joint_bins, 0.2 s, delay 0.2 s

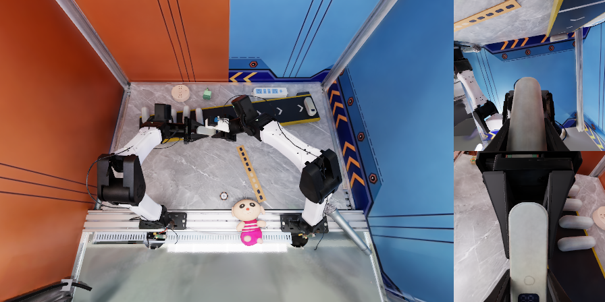R joints 37 116 94 -27 -37 -46, 354 89 170, 6 80 -60, 99 5 16, 34. L joints -2 102 64 -23 77 -110, 352 126 178, 7 -98 -19, 99 4 17, 34. Camera 5 33 853, 36 0 -93, 2 -100 0

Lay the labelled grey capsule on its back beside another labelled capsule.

128 128 129 129 126 128 39 128 126 124 138 126 123 140
